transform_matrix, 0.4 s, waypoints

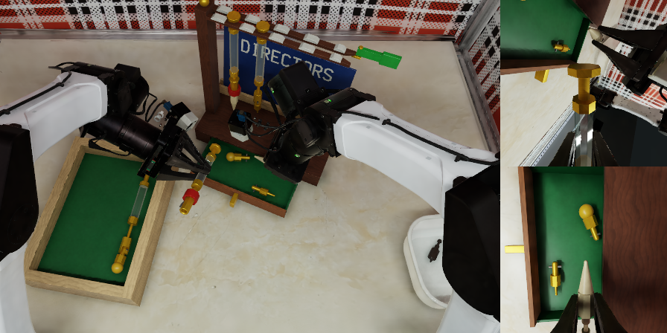R 364 -75 77, 21 26 -94, 90 -43 9, 13. L 323 58 125, -32 -85 -42, 15 -49 86, 14. Camera -6 0 755, 47 -4 -88, -2 -100 3
right matrix: 0.378 0.901 0.215 0.364 0.866 -0.426 0.261 -0.075 0.327 0.087 -0.941 0.077; gripper: 0.013
left matrix: 0.936 0.149 -0.319 0.323 -0.211 -0.487 -0.848 0.058 -0.282 0.861 -0.424 0.125; gripper: 0.014

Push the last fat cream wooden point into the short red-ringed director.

right matrix: 0.207 0.966 0.154 0.364 0.925 -0.244 0.290 -0.059 0.318 0.082 -0.945 0.077; gripper: 0.008
left matrix: 0.952 0.233 -0.201 0.324 -0.079 -0.446 -0.891 0.098 -0.297 0.864 -0.407 0.125; gripper: 0.000
